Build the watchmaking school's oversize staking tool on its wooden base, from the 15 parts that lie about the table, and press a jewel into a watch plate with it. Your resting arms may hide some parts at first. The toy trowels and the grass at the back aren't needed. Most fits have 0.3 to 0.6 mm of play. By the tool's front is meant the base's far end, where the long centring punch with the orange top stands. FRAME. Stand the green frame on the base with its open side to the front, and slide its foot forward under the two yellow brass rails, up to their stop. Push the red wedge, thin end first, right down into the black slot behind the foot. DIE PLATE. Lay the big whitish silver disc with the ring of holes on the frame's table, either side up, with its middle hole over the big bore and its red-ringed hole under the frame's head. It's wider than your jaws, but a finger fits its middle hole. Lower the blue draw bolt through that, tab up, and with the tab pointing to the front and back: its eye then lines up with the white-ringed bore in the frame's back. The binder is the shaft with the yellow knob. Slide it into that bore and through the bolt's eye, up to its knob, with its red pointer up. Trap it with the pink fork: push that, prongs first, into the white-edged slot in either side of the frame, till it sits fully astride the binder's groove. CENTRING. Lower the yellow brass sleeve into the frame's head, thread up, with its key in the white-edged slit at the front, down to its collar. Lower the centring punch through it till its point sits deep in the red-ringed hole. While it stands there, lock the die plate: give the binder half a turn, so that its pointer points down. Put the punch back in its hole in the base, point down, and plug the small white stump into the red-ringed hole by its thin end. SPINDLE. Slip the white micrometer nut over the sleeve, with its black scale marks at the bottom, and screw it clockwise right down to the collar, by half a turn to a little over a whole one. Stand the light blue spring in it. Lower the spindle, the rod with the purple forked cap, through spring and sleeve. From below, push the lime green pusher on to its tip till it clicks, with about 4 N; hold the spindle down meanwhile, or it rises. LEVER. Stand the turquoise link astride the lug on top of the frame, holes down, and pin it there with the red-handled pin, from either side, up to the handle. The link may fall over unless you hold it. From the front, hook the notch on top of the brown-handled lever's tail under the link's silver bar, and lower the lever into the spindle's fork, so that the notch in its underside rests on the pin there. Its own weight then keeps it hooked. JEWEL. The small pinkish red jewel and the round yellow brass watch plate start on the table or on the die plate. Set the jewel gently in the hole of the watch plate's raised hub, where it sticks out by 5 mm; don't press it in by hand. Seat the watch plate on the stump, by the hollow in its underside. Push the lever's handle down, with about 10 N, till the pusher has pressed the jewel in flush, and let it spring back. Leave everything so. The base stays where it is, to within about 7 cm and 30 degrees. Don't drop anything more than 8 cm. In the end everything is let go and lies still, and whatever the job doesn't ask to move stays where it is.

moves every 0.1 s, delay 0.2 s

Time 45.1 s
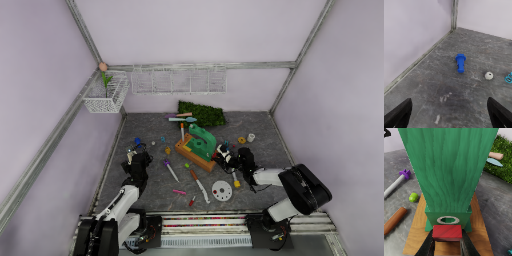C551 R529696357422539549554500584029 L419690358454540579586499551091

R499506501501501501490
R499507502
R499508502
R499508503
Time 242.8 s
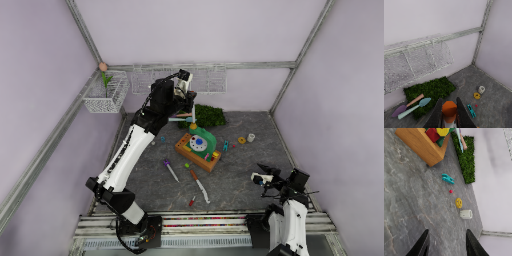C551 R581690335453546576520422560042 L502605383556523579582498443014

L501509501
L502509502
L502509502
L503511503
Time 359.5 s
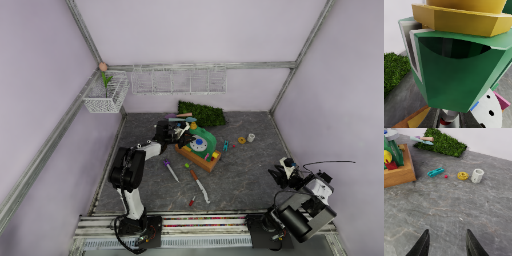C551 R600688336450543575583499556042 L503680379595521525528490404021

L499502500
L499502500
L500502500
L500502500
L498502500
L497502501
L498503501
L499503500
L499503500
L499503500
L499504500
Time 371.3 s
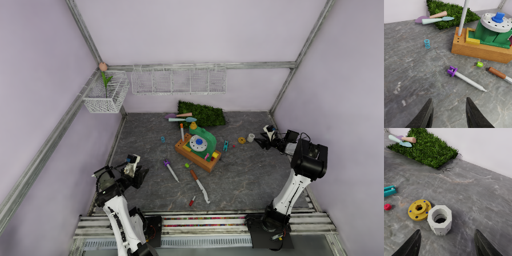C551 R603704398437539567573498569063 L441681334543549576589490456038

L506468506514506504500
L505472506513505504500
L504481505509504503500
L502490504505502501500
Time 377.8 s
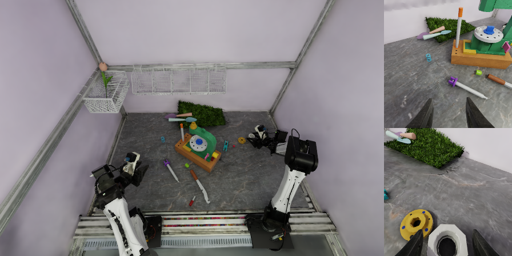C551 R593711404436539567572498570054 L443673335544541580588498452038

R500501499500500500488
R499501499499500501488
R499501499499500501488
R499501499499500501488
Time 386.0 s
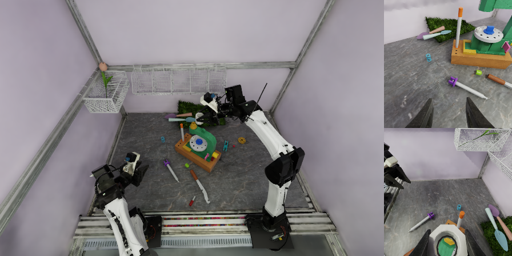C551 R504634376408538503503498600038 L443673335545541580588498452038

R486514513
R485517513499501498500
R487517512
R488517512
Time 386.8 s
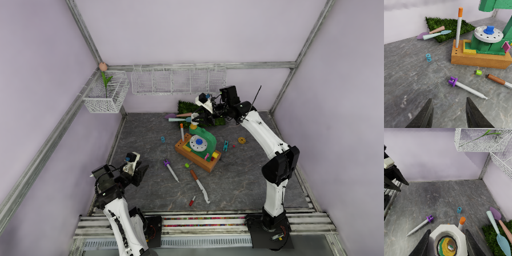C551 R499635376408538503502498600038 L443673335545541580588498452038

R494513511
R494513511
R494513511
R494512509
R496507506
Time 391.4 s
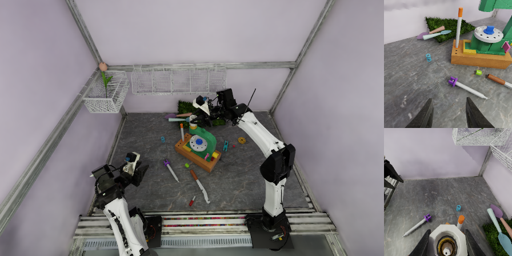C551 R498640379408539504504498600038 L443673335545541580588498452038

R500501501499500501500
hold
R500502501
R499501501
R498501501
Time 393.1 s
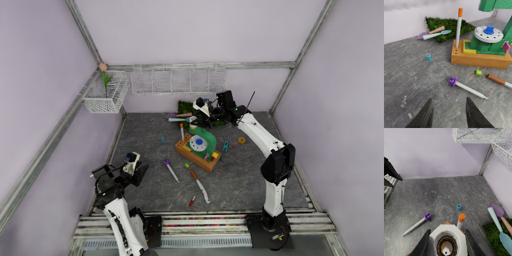C551 R498644379408539504504499600038 L443673335545541580588498452038

R501501500
R500502501
R499503501
R499504501
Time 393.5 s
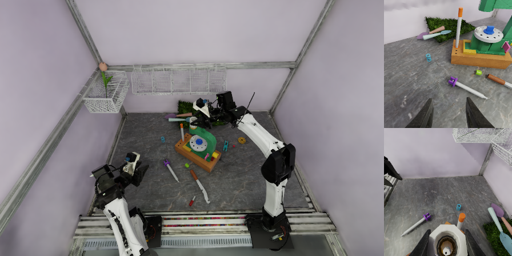C551 R498644379408539504504498600038 L443673335545541580588498452038

R498504501
R499506500
R500508500
R500508500
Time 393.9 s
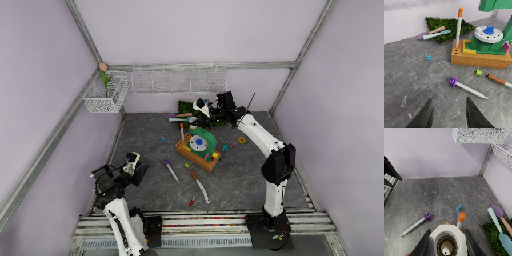C551 R498644379408539504504498600038 L443673335545541580588498452038

R500507501497500500500
R500508501496500499500
R499508501496500499500
R500507501496500499500
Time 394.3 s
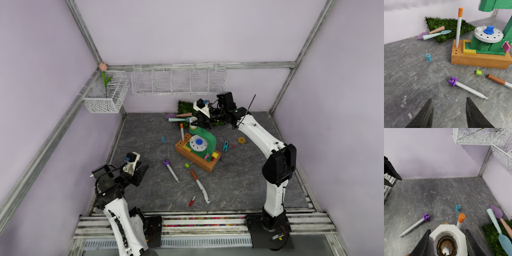C551 R498644379408538505504497600038 L443673335545541580588498452038

R500507501496500499500
R500507501496500499500
R499507501497500499500
R500507501497500499500
R499507501497500499500
R499507501497500499500
R499507501
R499506501
R499506500
R500503500
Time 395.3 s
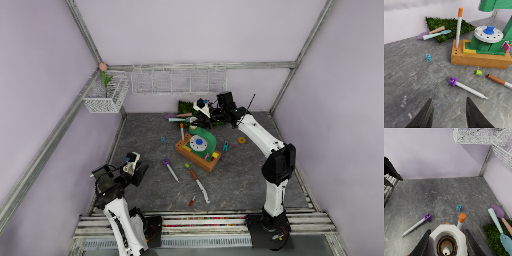C551 R498645379408538503503499600038 L443673335545541580588498452038

R500503501
R500500500
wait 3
R499498506501508500500
R497495512503516500500
R499495514503524501500
R501494516504530501500
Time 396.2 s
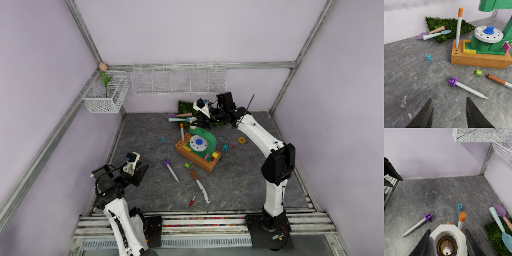C551 R498645379408538505506501600038 L443673335545541580588498452038

R503494515504533501500
R504495514504534501500
R505496514503534502500
R506497513503535502500
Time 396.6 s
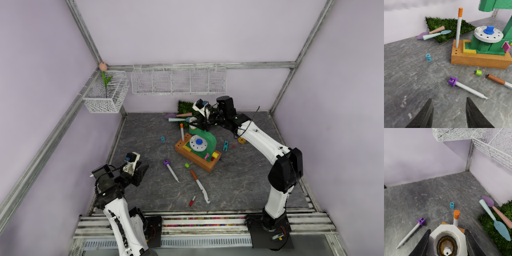C551 R497645380413539529531501595038 L443673335545541580588498452038

R508498512502535502500
R510500510502535501500
R511500510502535501500
R512501508501534501500
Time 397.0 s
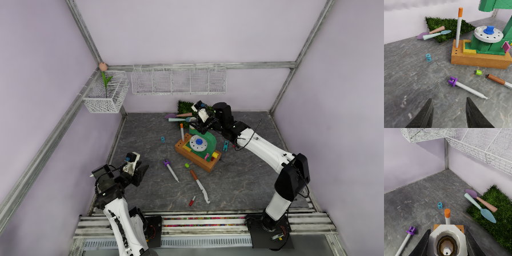C551 R497645380425540553558500581038 L443673335545541580588498452038

R513502507501534501500
R514503506501534501500
R515504504501535501500
R516505504501535500500
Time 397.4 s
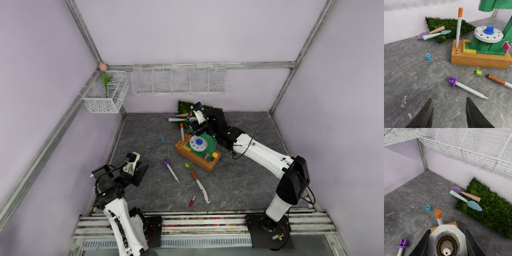C551 R497645381444540573579500561038 L443673335545541580588498452038

R516505503500535499500
R517506501499534498500
R518506500499534498500
R518507499500534497500
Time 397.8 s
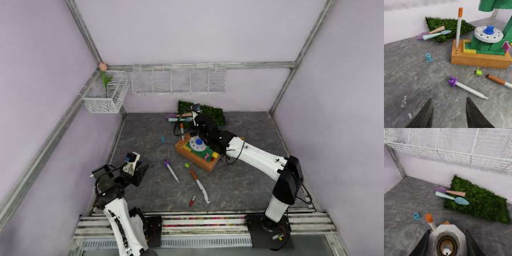C551 R497646382468540586594500534038 L443673335545541580588498452038

R518506498500534497500
R519506497500533496500
R518505496500530496500
R517505495501526496500
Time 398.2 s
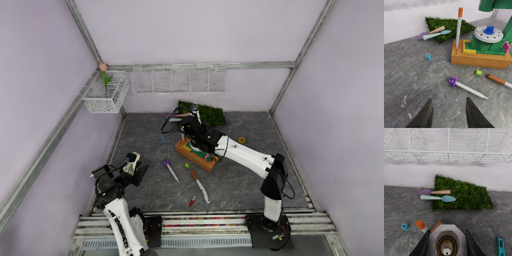C551 R497646382499541591600500502038 L443673335545541580588498452038

R514503496501519497500
R510502498501513498500
R507501499501509498500
R503499500502507499500
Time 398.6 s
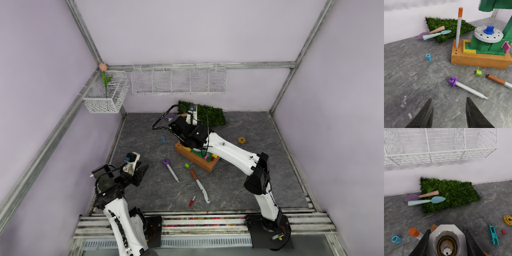C551 R498646383513540591599501486038 L443673335545541580588498452038

R501498501502506500500
R501499501502505499500
R501499500502503500500
R502499500502502500500
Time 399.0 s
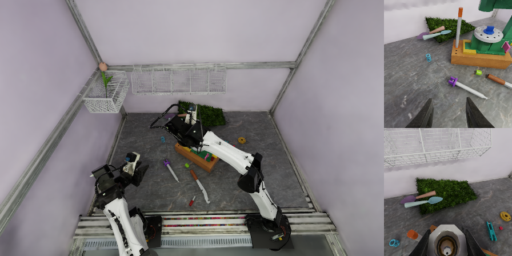C551 R498646383517541590598500481038 L443673335545541580588498452038

R501499500
R501499500
R501499500
R501499500
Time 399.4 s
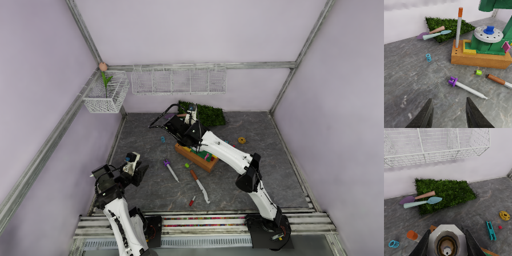C551 R498646383518541590598500481038 L443673335545541580588498452038

hold
hold
hold
R501499501500500500529
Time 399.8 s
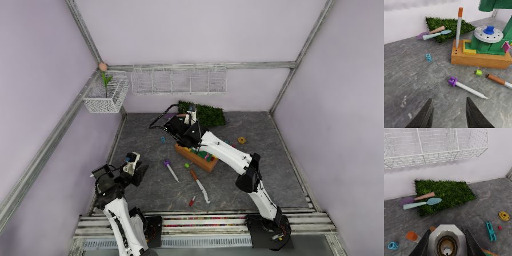C551 R498646383519539590598500479038 L443673335545541580588498452038

R500499500500500500529
R500498500500500501518
R499496500
R499496501
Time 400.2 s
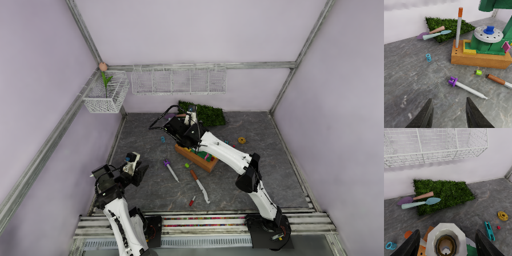C551 R498647382520539590598498479066 L443673335545541580588498452038

R499496501
R499495501
R498496501
R498497500
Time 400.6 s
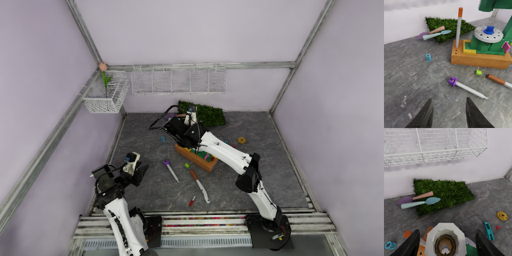C551 R498646382519539590598499479066 L443673335545541580588498452038

hold
R500503500
R500502501
R500502500
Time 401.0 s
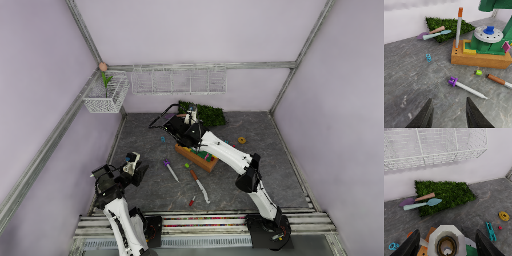C551 R498645383519539590598501479066 L443673335545541580588498452038

R500502500
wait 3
R497500501500497500500
R495499503501494501500
R492495503501491502500
R492481503503489506500
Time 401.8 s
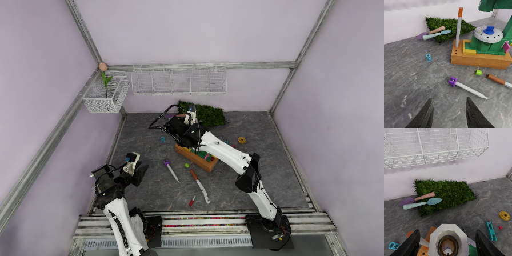C551 R496650383518540590598498481066 L443673335545541580588498452038

R493466504505489509500
R497463503506492509500
R497467502505487507500
R497475500504481504500
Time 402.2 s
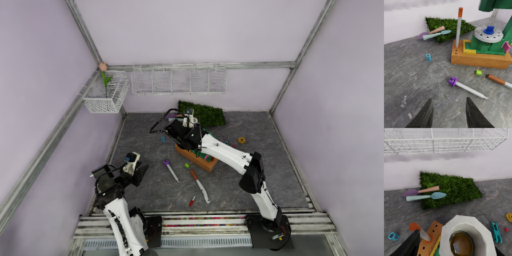C551 R494650384508541591600499491066 L443673335545541580588498452038

R496477498503475503500
R493471498504471505500
R491467498505469506500
R495469498505469504500
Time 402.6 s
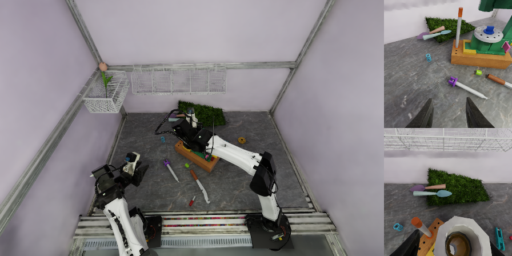C551 R494652382492545589600498510066 L443673335545541580588498452038

R500500500500500500500
R500500500500500500500
hold
hold
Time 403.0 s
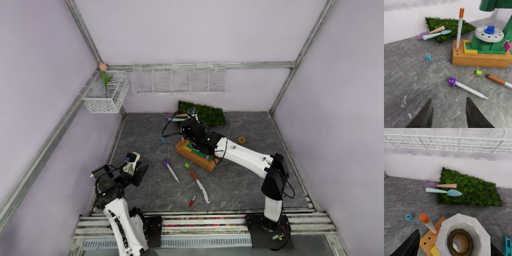C551 R494652381484545588598500518066 L443673335545541580588498452038

R499498499
R499498499
R499498499
R499498499
R499498499
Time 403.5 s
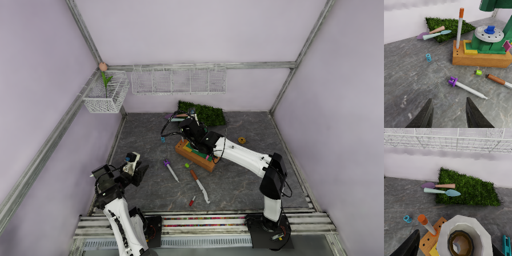C551 R494652381484544588598500518066 L443673335545541580588498452038

R500498499
R501498499
R502498499499500500500
R502496498
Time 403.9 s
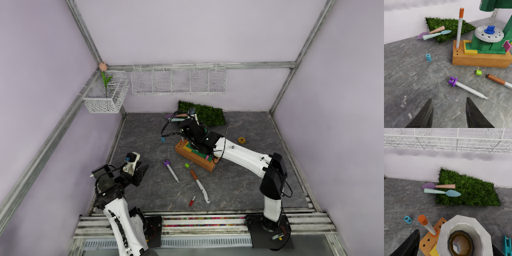C551 R494652381483544588598500518066 L443673335545541580588498452038

R502495497499501499500
R502492497499502499500
R503489497
R505486499
R507484501
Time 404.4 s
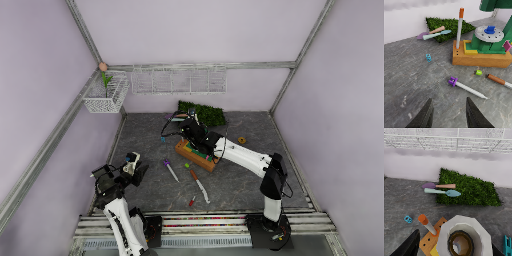C551 R494652381483545588598501518066 L443673335545541580588498452038

R508481502
R508478501501501499500
R509475501
R509475501502500500500
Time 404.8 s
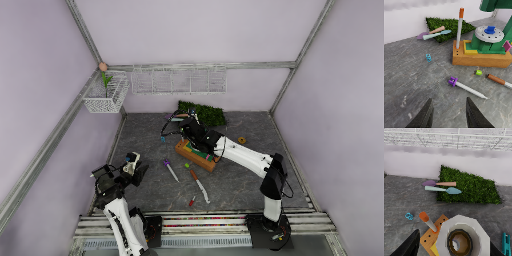C551 R495651380482547586598500520066 L443673335545541580588498452038

R510475502
R511473502503502502500
R511473502504502502500
R510474502504503502500
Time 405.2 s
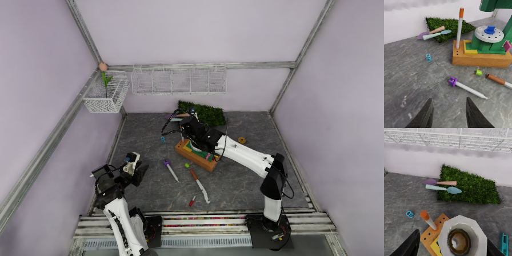C551 R495650380481549585598500522066 L443673335545541580588498452038

R509475502504503502500
R508477502504503502500
R508478502504503502500
R508478502504503502500
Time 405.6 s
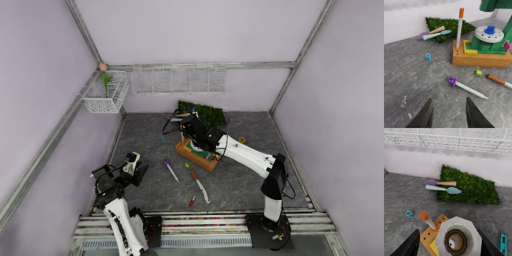C551 R495649380481549585598500522066 L443673335545541580588498452038

R507479502504503502500
R506484501503502502500
R504492501
R502500501
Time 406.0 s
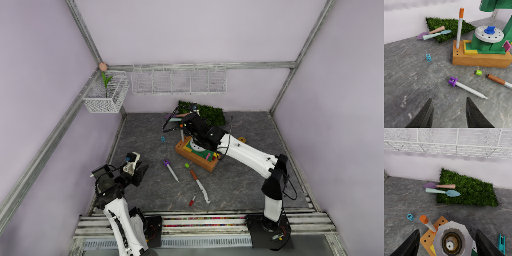C551 R497644380481546587598502520066 L443673335545541580588498452038

R500503501
R499504500
R498504500
R498504500
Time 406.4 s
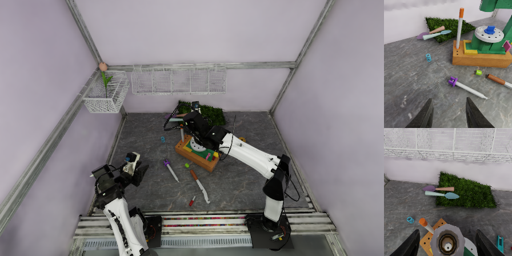C551 R498643381482545587598502519066 L443673335545541580588498452038

R498504500
R498504500
R498504500
R498503500
R499503500
R499503501
R499504501
R499503500
R499503500
R499503500
R499503501
R499503500
R499503500
R499503500
R499503500
R499503500
R499502500
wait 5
R497499500500497500500
R494497499500493500500
R493494499501489500500
R493490500502486501500
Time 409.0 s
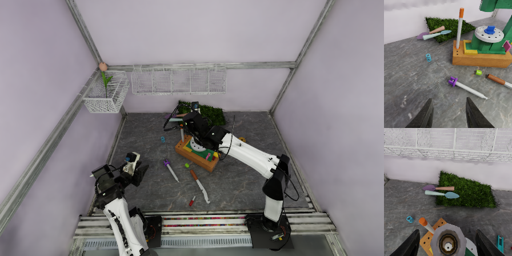C551 R496644380480546586597501523066 L443673335545541580588498452038

R496488500503484502500
R497481498504483504500
R498475496505482505500
R497473495505481506500
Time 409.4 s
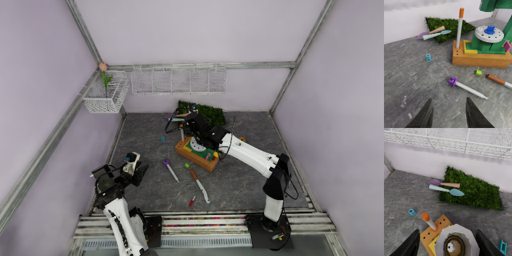C551 R496648381470550581593498536066 L443673335545541580588498452038

R497475494505480505500
R497479494505480504500
R496481493504480504500
R495481492504480504500
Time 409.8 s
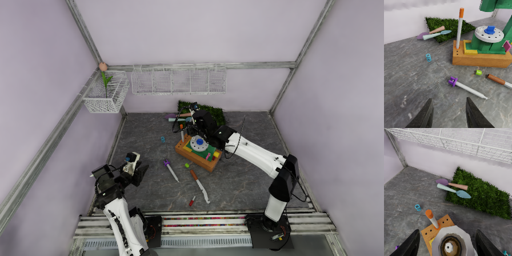C551 R496647381456549575586499551066 L443673335545541580588498452038

R496480492505480505500
R497479491505480505500
R497478491505481505500
R496477491506481505500
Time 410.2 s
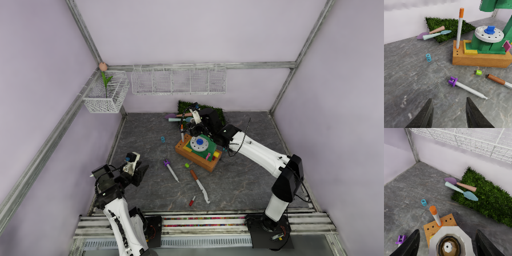C551 R497649380446550568578499562066 L443673335545541580588498452038

R496478490506480505500
R497479490505480505500
R497479490505480505500
R497479490505480505500
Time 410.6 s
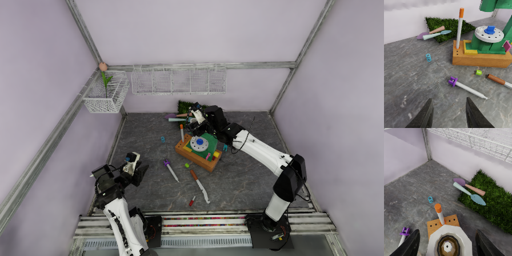C551 R497648380434550557566500575066 L443673335545541580588498452038

R497480489505480504500
R497481489504480504500
R496483489504479503500
R496484489503479503500
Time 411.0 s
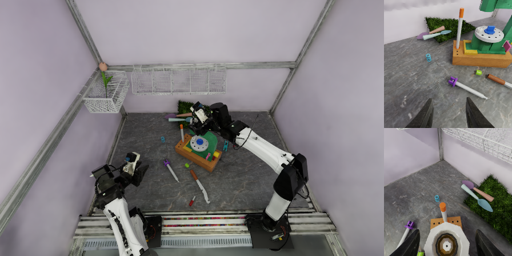C551 R498648379426548547554501584066 L443673335545541580588498452038

R495487490503479503500
R495492490501479502500
R496495491501479502500
R496496491501480502500
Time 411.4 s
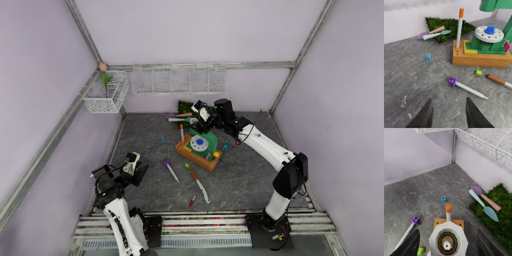C551 R498646379418546533538500593066 L443673335545541580588498452038

R497496492501482502500
R497496493501485502500
R498494495501489502500
R499493497501492502500
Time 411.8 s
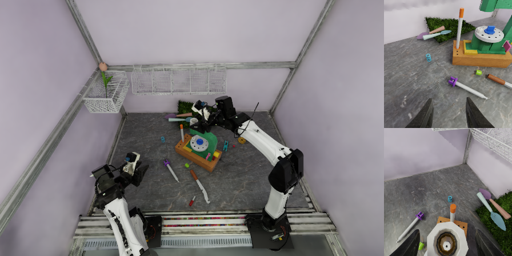C551 R498647379414546523526500597066 L443673335545541580588498452038

R499492498501494502500
R499491497501496502500
R499492496501497502500
R499492496501497502500
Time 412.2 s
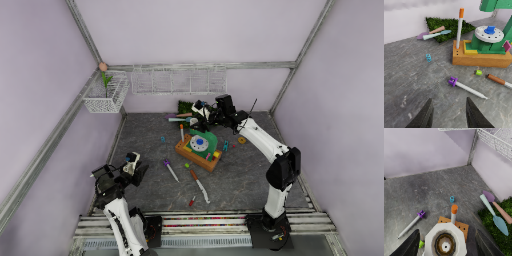C551 R498647379413546519522500598066 L443673335545541580588498452038

R499492496501497502500
R499492496501497502500
R499493497501498502500
R500494498
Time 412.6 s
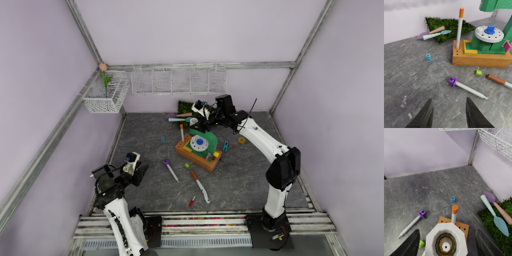C551 R498647378413546518520500598066 L443673335545541580588498452038

R501495499
R501495500
R501496500
R500496500
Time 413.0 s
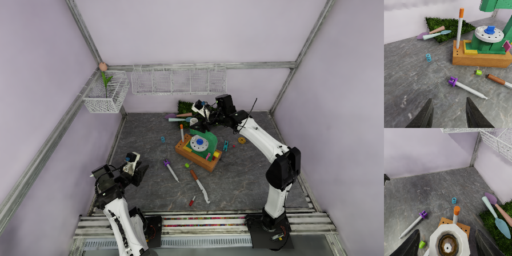C551 R498646378412545517519500598066 L443673335545541580588498452038

R500497500
R500497500
R500497500
R500497500
R500497500
R500497500
R500497500
R500497500
R500497500
R500497500
R500498500
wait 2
R500499499500500500494
R501499499500500500494
R501499499500500500488
R501499500500500500488
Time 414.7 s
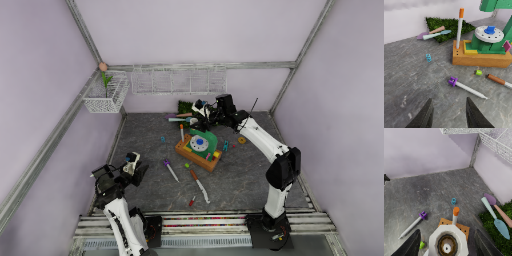C551 R498645378412544517519499598061 L443673335545541580588498452038

R500500500500500500488
R500501500500500500488
R500501500500500500488
R500502500499500500488
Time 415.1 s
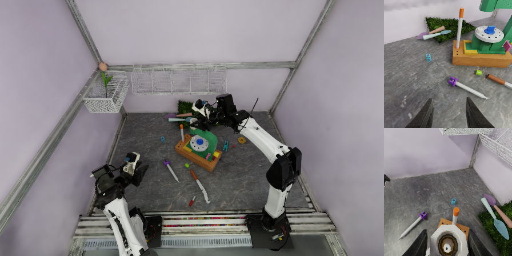C551 R498645378412544518519499598041 L443673335545541580588498452038

R500502500499500500488
R500502500499500500494
R500502500499500500494
R500502500500500500494
